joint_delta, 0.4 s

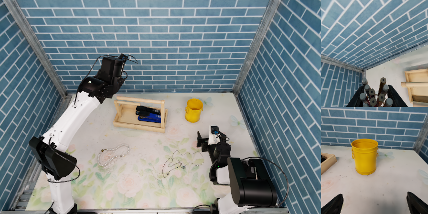R joints -4 88 11 66 -6 -5, 362 -309 109, 98 5 -19, 6 -100 6, 93. L joints -28 114 127 -46 -39 21, 511 154 360, 87 25 -43, -8 -79 -61, 33. Camera -123 -66 884, 65 -1 -76, -1 -100 0

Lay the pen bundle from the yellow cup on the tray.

L592373291495688188467
